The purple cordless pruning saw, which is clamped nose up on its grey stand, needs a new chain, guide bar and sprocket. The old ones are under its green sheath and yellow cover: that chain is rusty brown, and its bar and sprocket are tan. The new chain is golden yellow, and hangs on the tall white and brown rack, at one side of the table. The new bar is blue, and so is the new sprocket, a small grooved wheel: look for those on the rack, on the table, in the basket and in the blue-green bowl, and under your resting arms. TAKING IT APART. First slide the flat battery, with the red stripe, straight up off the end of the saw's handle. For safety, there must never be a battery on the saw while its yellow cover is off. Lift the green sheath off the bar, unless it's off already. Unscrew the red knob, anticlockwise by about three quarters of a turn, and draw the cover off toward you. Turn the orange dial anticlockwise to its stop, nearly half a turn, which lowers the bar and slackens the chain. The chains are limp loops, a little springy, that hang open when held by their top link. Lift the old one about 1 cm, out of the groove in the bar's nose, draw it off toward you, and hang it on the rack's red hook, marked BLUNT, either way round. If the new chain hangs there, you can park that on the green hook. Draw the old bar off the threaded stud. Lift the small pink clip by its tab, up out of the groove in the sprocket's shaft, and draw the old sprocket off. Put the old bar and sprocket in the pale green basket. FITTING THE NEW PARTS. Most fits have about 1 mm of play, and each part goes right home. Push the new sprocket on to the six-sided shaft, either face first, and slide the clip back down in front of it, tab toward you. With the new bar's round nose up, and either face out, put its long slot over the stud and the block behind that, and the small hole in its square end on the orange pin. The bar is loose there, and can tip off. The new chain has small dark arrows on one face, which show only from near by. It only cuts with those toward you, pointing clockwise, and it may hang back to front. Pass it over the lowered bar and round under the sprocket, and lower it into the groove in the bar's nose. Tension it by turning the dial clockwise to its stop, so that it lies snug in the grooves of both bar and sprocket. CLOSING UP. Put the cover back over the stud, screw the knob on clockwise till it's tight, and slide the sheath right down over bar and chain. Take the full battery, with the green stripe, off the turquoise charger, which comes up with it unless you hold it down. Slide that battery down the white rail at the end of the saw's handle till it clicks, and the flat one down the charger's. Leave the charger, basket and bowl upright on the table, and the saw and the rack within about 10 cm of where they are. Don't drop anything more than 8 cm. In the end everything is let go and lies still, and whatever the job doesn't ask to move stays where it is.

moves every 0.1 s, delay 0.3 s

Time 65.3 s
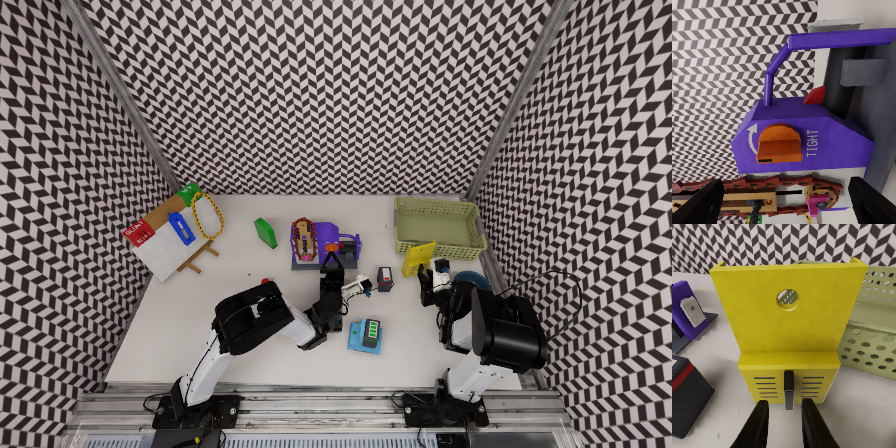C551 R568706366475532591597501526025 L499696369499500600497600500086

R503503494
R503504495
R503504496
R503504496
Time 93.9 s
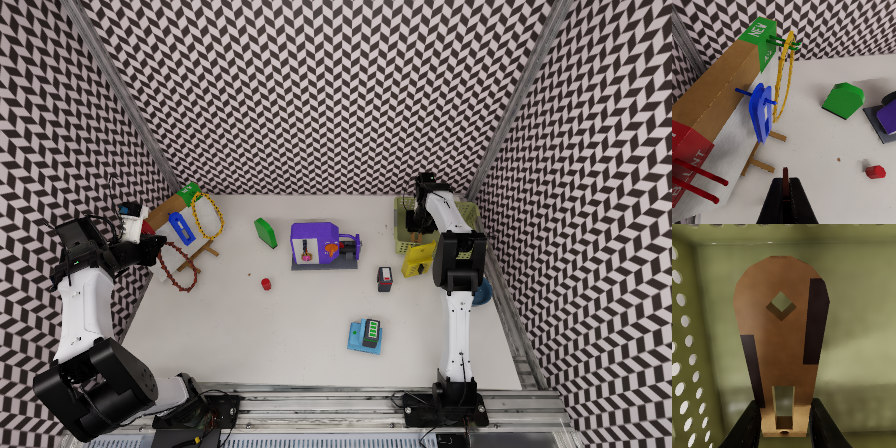C551 R571711409506598519599496487036 L387660365518556581598492484004

R502514492494500502500 L497481502507502504497
R502506494496500501500 L496481502506501504497
R501503496 L496482502506501504497
R500490497 L496484502505500504497
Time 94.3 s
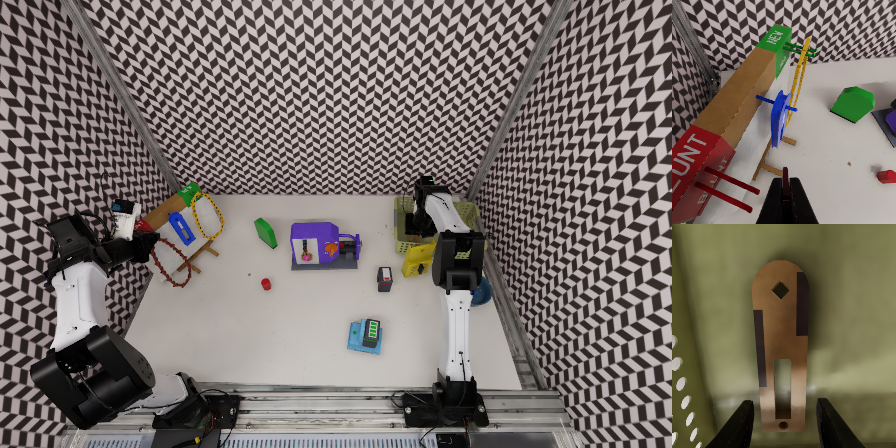C551 R571716408504599515599498488047 L383660367517554582598493483004

R499479498 L498490501504500503497
R499470498 L500494500
R498464496 L500496499
R499464496 L501497498
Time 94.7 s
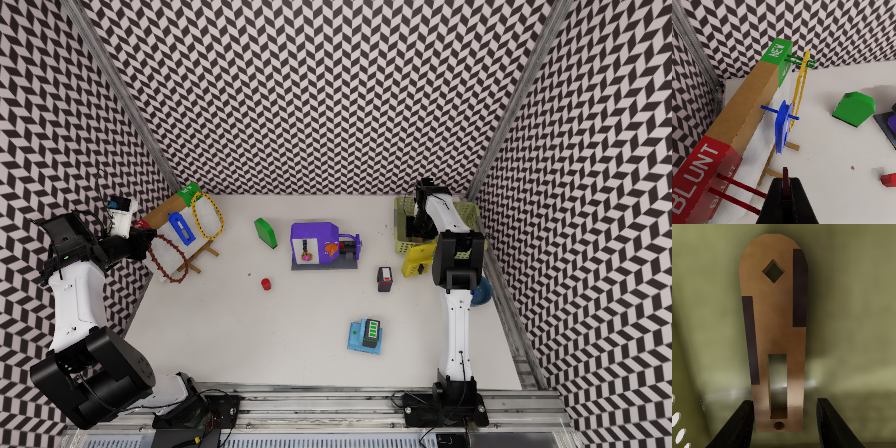C551 R571717406503599512599498488047 L382657368517552584598496483004

R498467495 L501498498
R498473496
R499480497 L500502499
R499484498 L500503500
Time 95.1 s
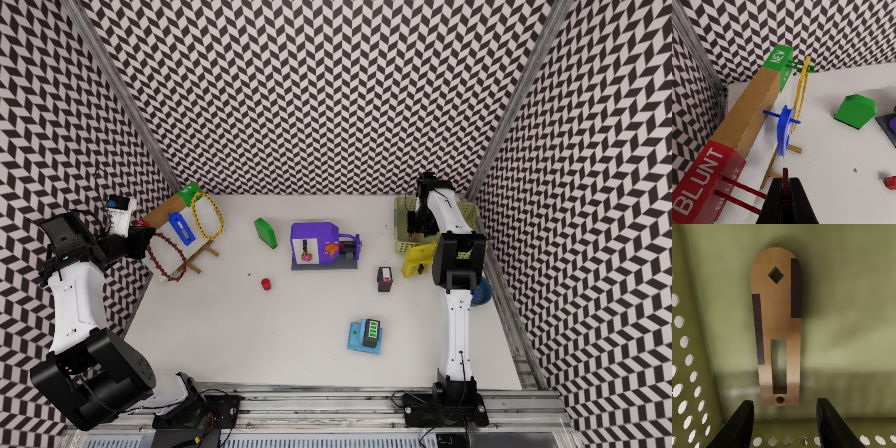C551 R571710406503599511599498488047 L382655368516550585598498482004

R499484500503500500500 L500503500
R499483502504500500500 L500503500
R499483502504500500500 L500503500
R499484502504500499500 L500503500
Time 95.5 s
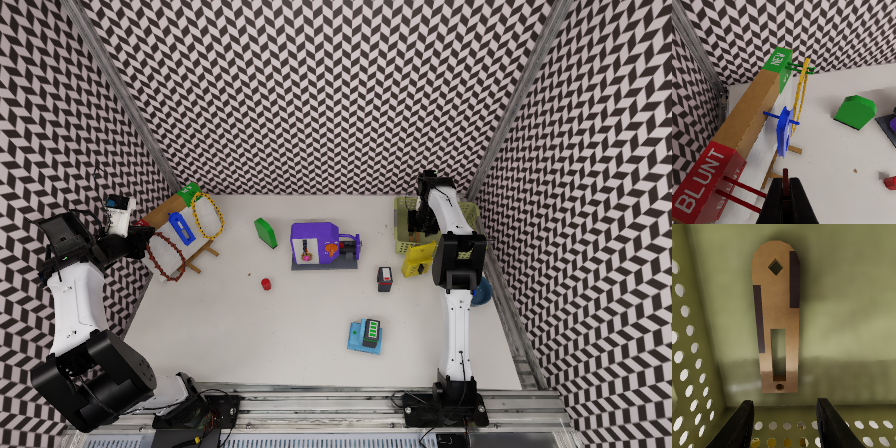C551 R571709404503600509599498488047 L382654368516550585598499482004

R499485502504500499500 L500503500
R499488502503500499500 L500503500
R500494501 L500503500
L500503500
R500505500 L500503500
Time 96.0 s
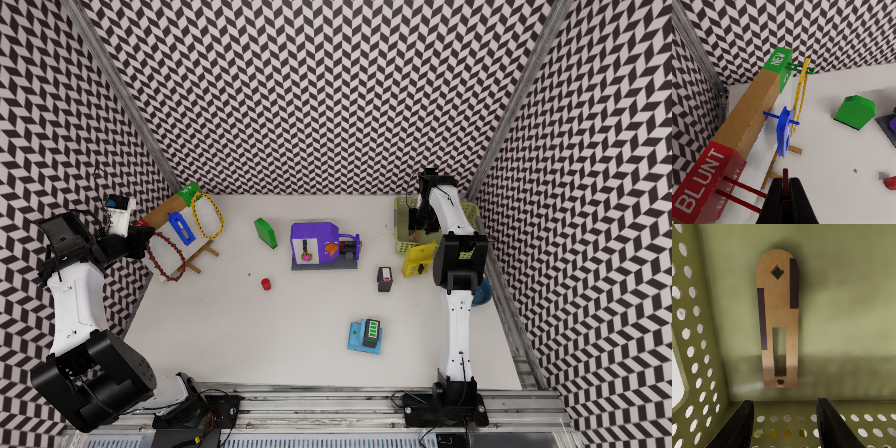C551 R571705405503599512599498488047 L382654368516550585598499482004

R501505500 L500503500
R501504500 L500503500
R501504500 L500502500
R500504500
R500504500
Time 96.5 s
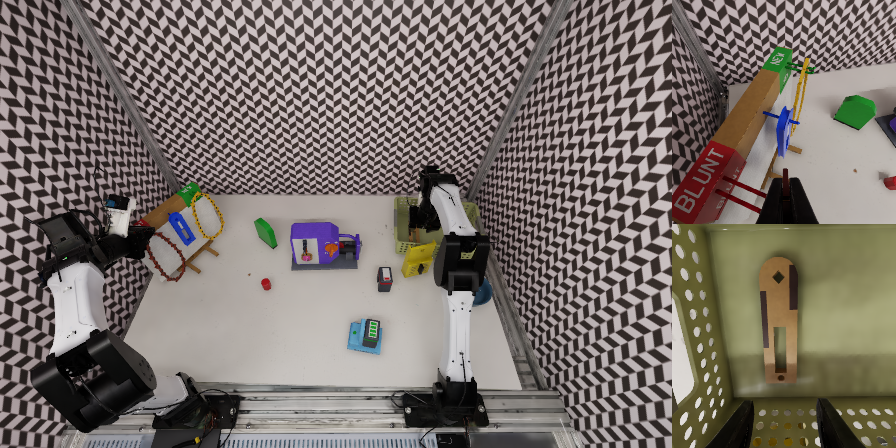C551 R571703405503599513599498488047 L382654368516550585598499482004

R500504500
R500504500
R501504500
R501504500
R501504500
R500504500
R500504500
R500504500
R501503500
R501502500
hold
L493502504501501501497
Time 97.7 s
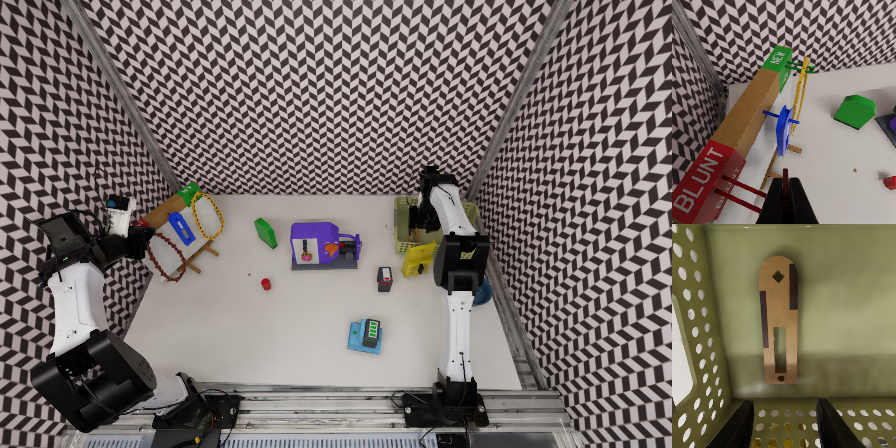C551 R571704405503599513599498488047 L382655368516550585598499482004

L487502508502501502497
L481501512502501502497
L481494513504501503497
L484486512505502504497
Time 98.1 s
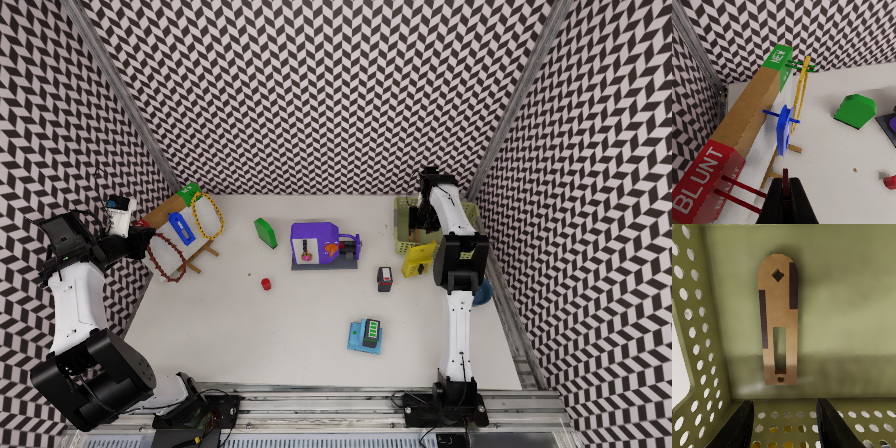C551 R571705405503599512599498488047 L381656368516551585598498483004

L484488509505500506497
L483491507505499507497
L484495506505498507497
L483497506505498507497
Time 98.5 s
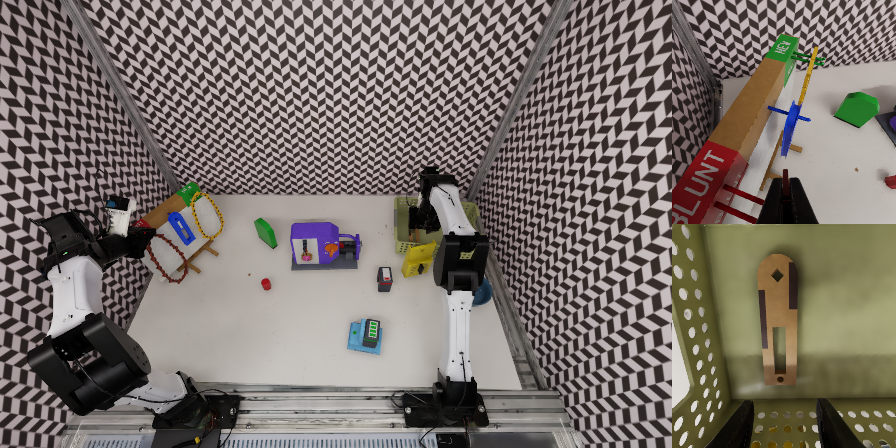C551 R571705405503599512599498488047 L379659371520551583598494480004

L483500505505497507497
L484504505504497507497
L484504504503497506497
L484501503503496507497
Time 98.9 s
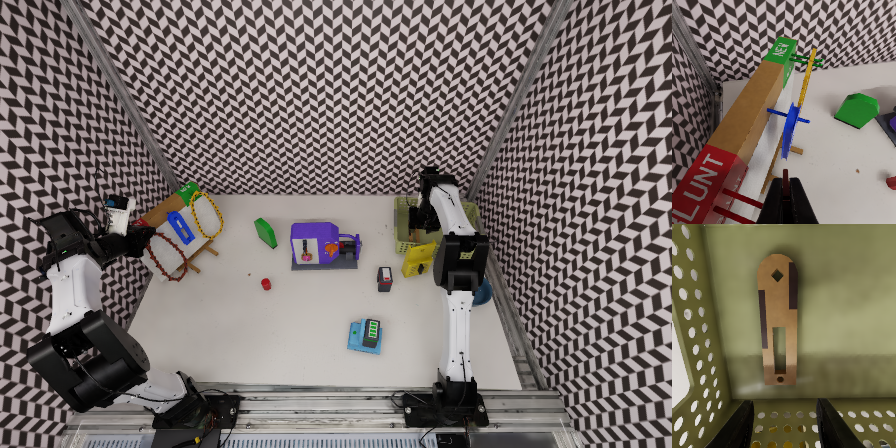C551 R571705405503599512599498488047 L379659372521551584598494479004

L483501503502496507497
L483501502502496506497
L484502502501496506497
L484502502501496506497
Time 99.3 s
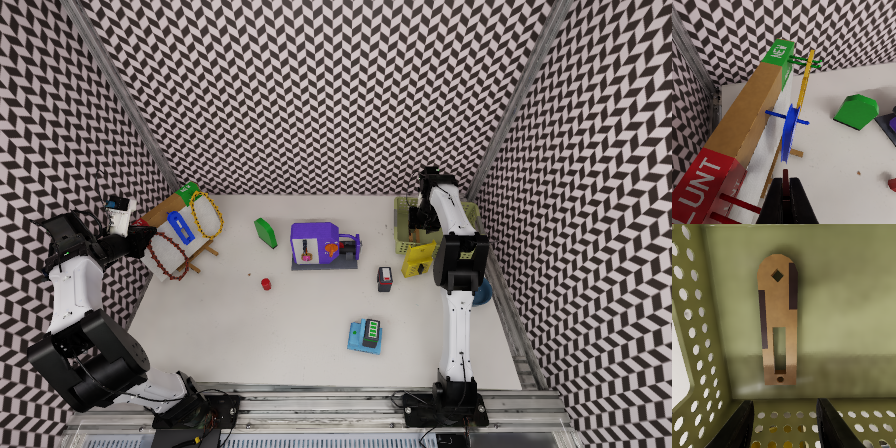C551 R571705405503599512599498488047 L379660372522548585597494478004

L485502502501496506497
L487503500500496504497
L489504499499496503497
L492505498498497501497
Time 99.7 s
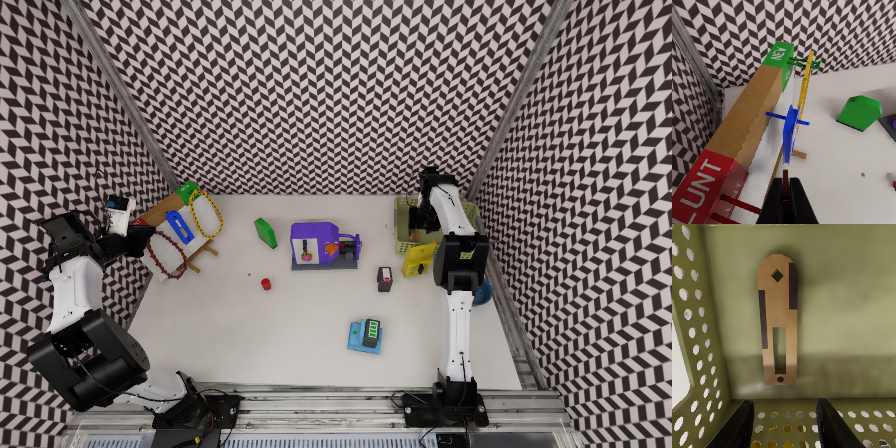C551 R571705405503599512599498488047 L378659373522548585597496477004

L495506498497497500497
L498507498497498499497
L499507498496498499497
L499508497496498499497
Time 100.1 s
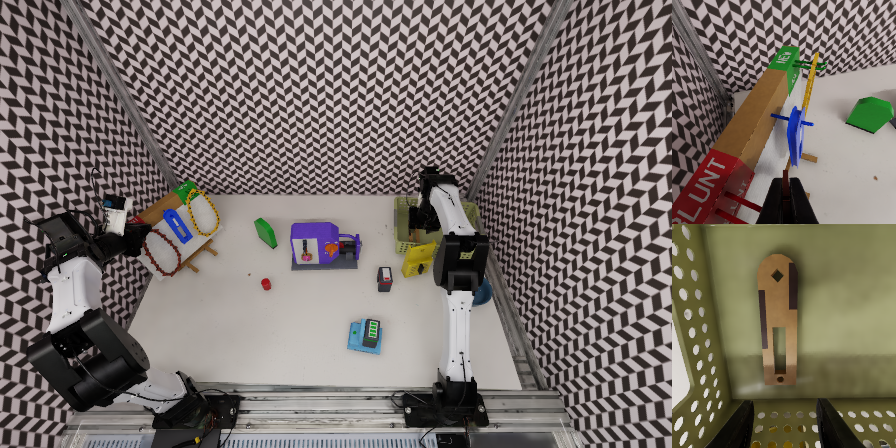C551 R571705405503599512599498488047 L376658373518546587598501479004

L499508497496498498497
L499508497496498498497
L500508497496498498497
L499508497496498498497
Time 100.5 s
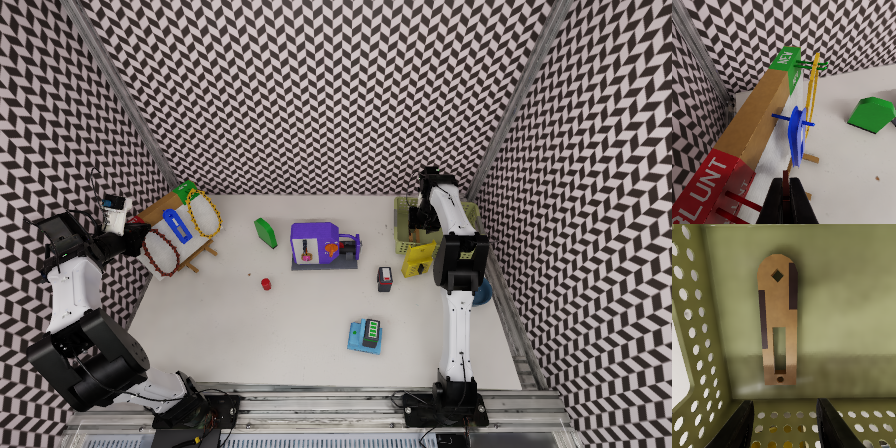C551 R571705405503599512599498488047 L375658373518546587598502479004

L499508497496498498497
L500508497496498498497
L500508497496498498497
L500508497496498498497
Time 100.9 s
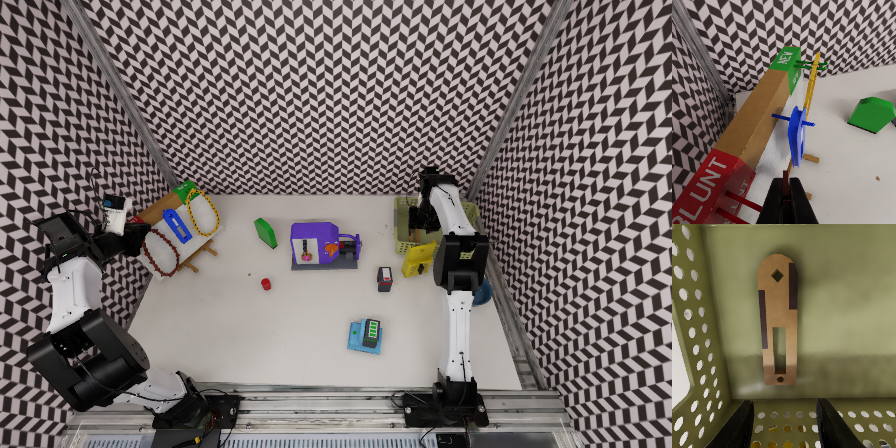C551 R571705405503599512599498488047 L375658373518546587598502479004

L500508497496498498497
L500508497496498498497
L500508497496498498497
L500508497496498498497
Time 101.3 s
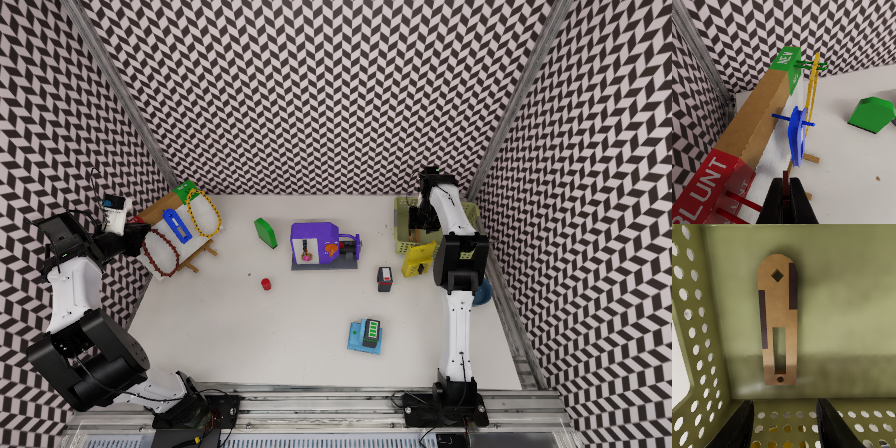C551 R571705405503599512599498488047 L375658373517546587598502479004

L500508497496498498497
L500508497496498498497
L500508497496498498497
L500508497496498498497
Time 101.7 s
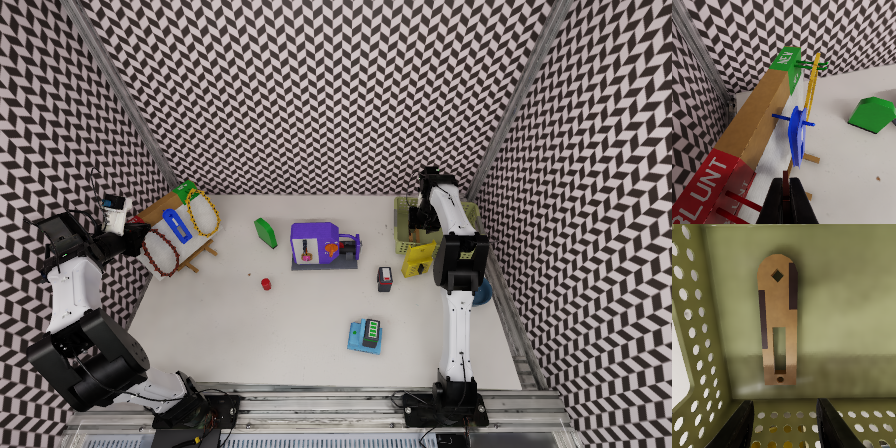C551 R571705405503599512599498488047 L375658373517546587598502479004

L500508497496498498497
L500508497496498498497
L500508497496498498497
L500508497496498498497
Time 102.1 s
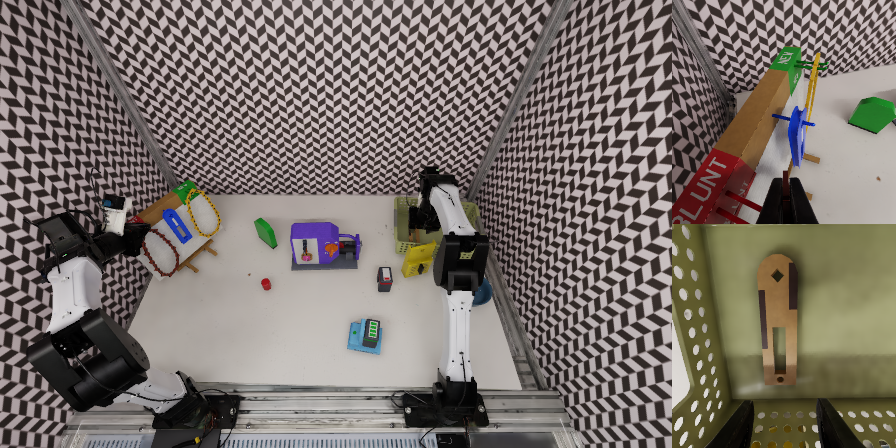C551 R571705405503599512599498488047 L375658373517546587598502479004

L500508497496498498497
L500508497496498498497
L500508497496499498497
L500508497496499498497
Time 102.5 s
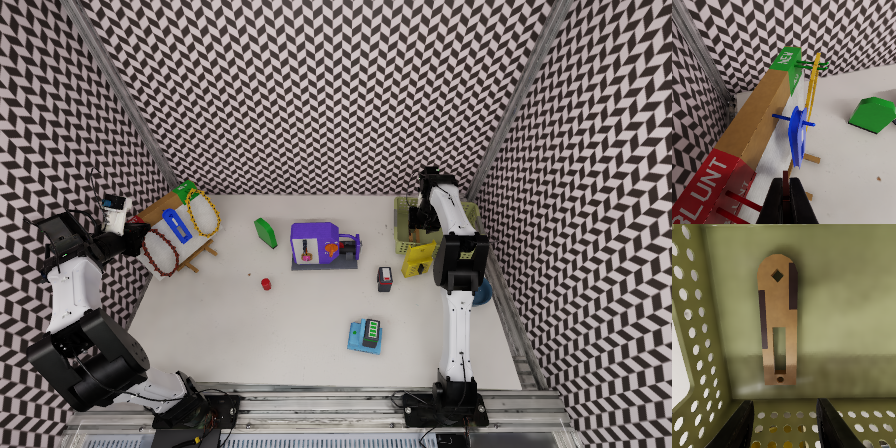C551 R571705405503599512599498488047 L375658373517546587598503479004

L500508497496499498497
L501508497496498498497
L501508497496498497497
L501508497496498497497
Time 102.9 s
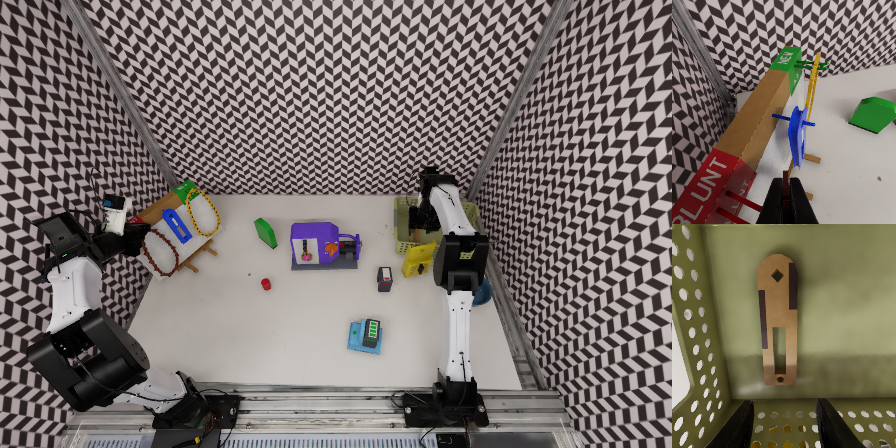C551 R571705405503599512599498488047 L375658373517546587598503479004

L501508497496498497497
L501508497496498497497
L501508497496498497497
L500508497496498497497
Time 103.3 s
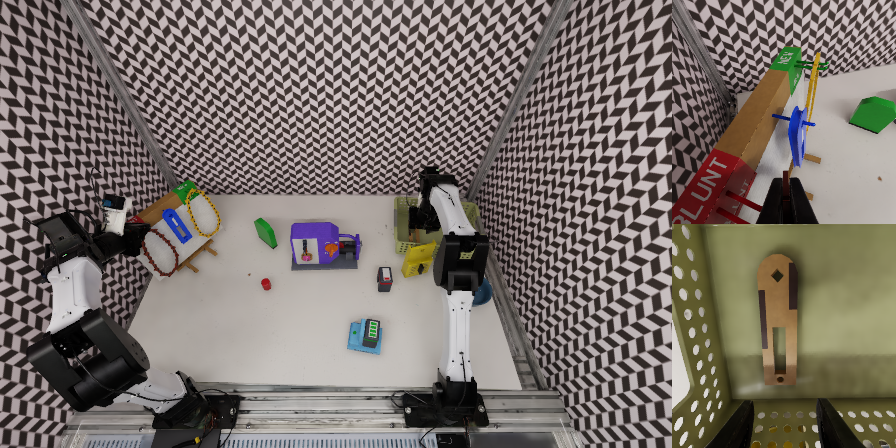C551 R571705405503599512599498488047 L375658374517545587598503479004

L500508497496498497497
L501508497496498497497
L501508497496498497497
L501508497496498497497
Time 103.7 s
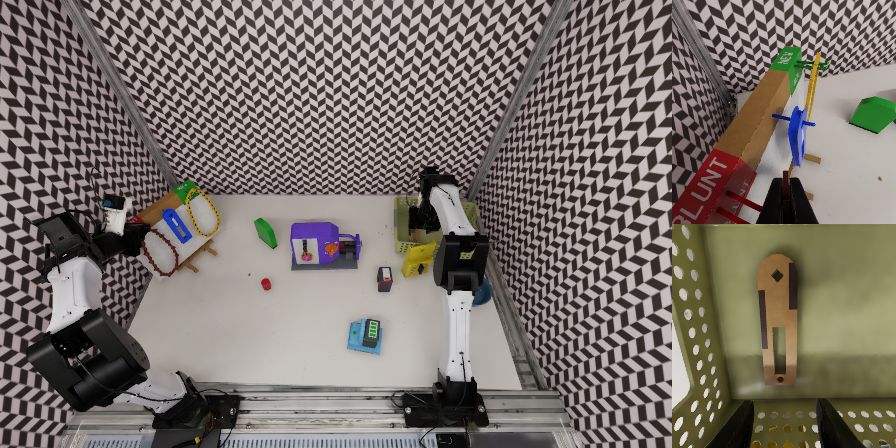C551 R571705405503599512599498488047 L375658374517545587598503479004

L501508497496498497497
L501508497496498497497
L501508497496498497497
L501508497496498497497
L501508497496498497497
L501508497496498497497
L501508497496498497515
L501508497496498497515
L501508497496499497512
L504504498498500497500
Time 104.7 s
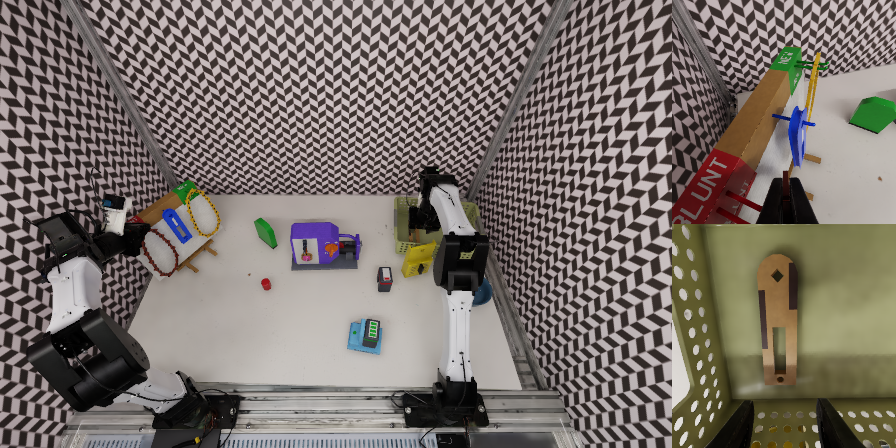C551 R571705405503599512599498488047 L375658374517545587598503479004

L504503498498500497500
L504504498498500497500
L504494498498501497500
L504485498498501498500
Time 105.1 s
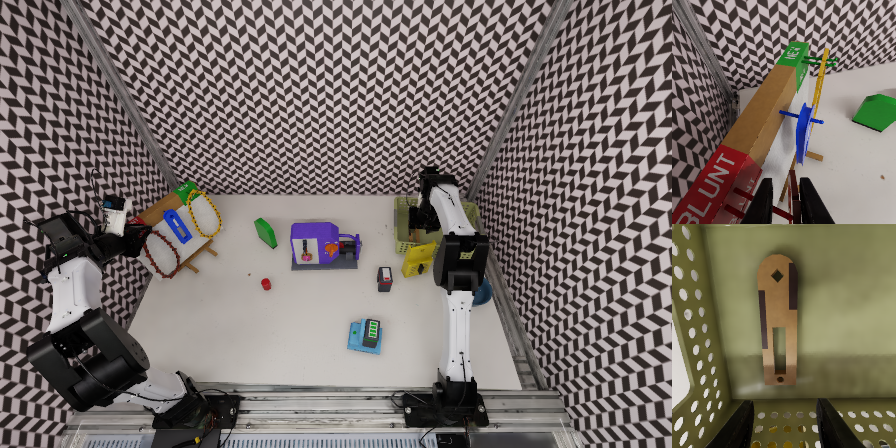C551 R571705405503599512599498488047 L374659373515547587598503481018

L506483496498501498500
L508481496
L509482497503502501500
L509484497504503502500
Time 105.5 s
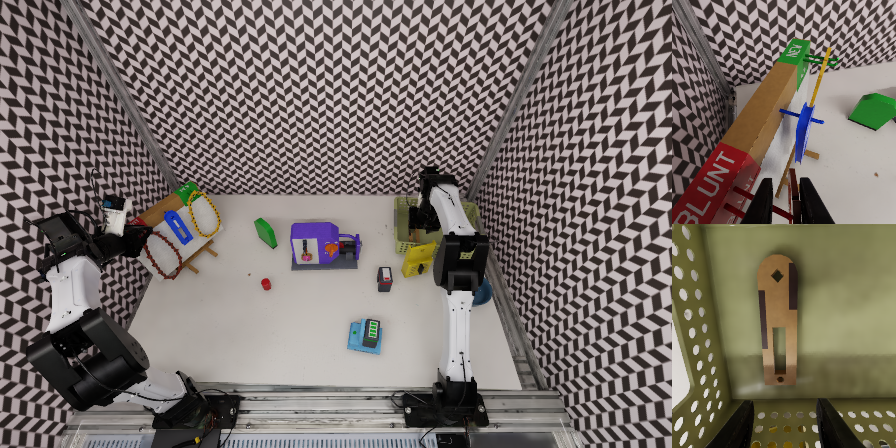C551 R571705405503599512599498488047 L375659373516549586598500481018

L510485498505503503500
L511487497505503503500
L512488497505503503500
L512489498506504503500
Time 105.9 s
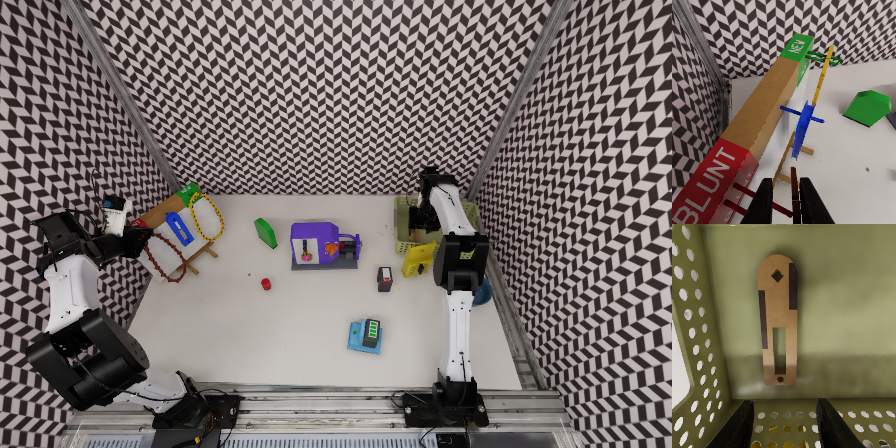C551 R571705405503599512599498488047 L376660371517552584598497482018

L511489499506504504500
L512491498505504503500
L514492497505504502500
L516492496504505502500
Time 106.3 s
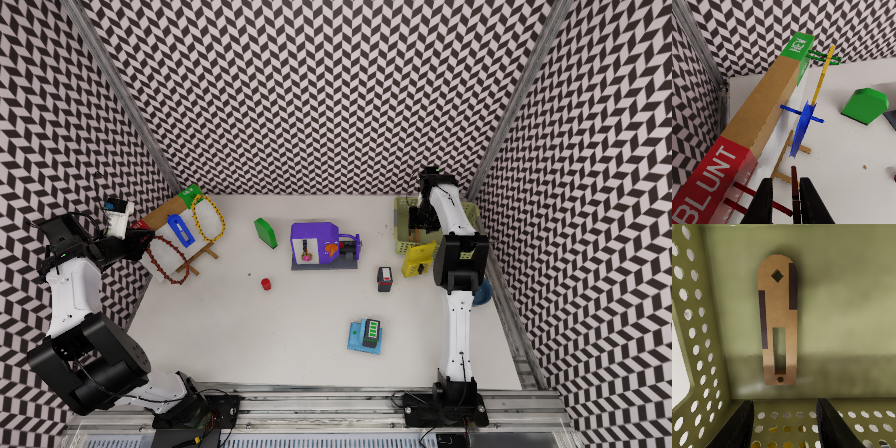C551 R571705405503599512599498488047 L377660370517552584598497482018

L517486496503505501500
L518481497503505500500
L520476497503506499500
L521471497503507499500
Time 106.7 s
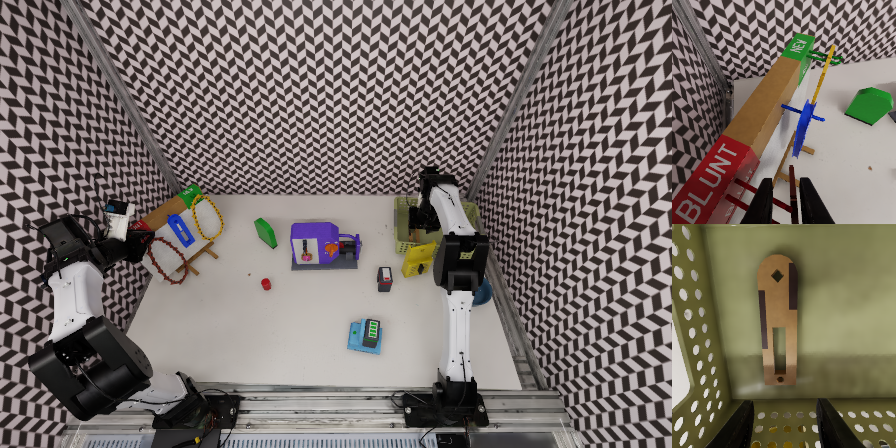C551 R571705405503599512599498488047 L377660369515551585598500483018

L521471498504507498500
L521472500506508499500
L521475501506508499500
L521475501507508499500
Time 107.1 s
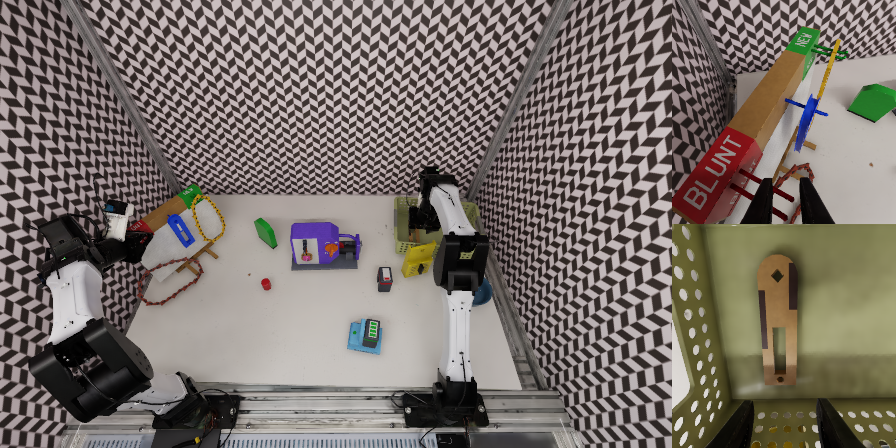C551 R571705405503599512599498488047 L376660368512553584599500485018

L520474502508508500500
L520473502508509500500
L518474502508508500500
L516480502507508499500
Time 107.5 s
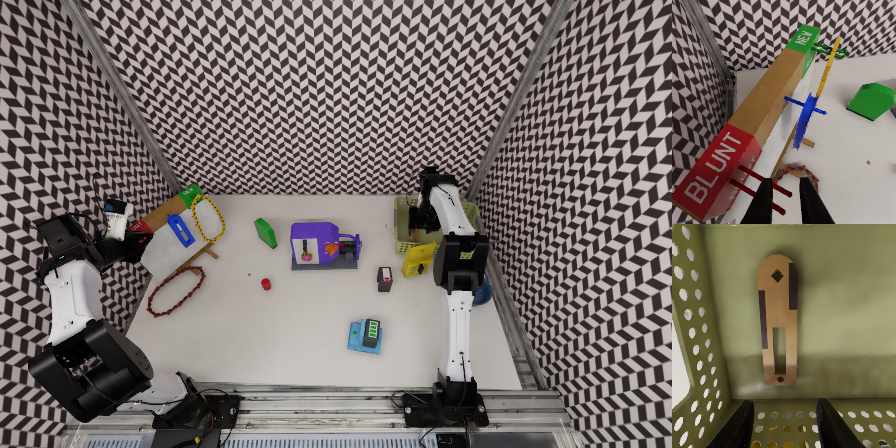C551 R571705405503599512599498488047 L377660367512555583599499486018

L513490501504506499500
L507498501502504499500
L503501501
L501502501
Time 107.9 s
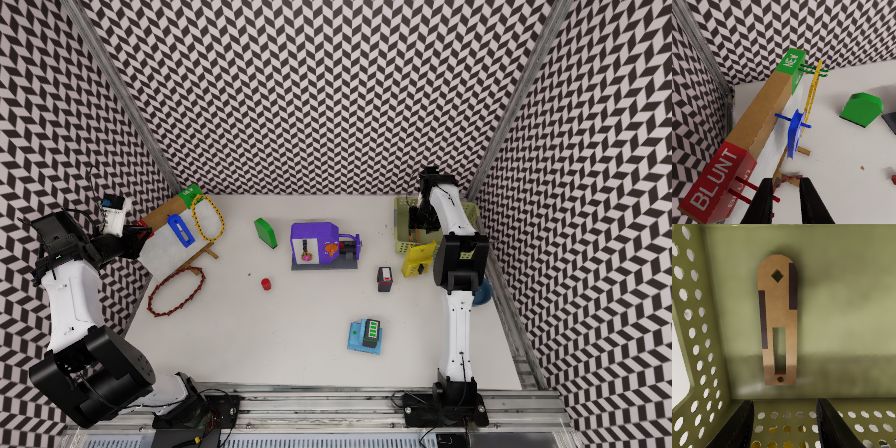C551 R571705405503599513599498488047 L379654368515550585598502482018

L499502501
L499503501
L499502501
L498502501
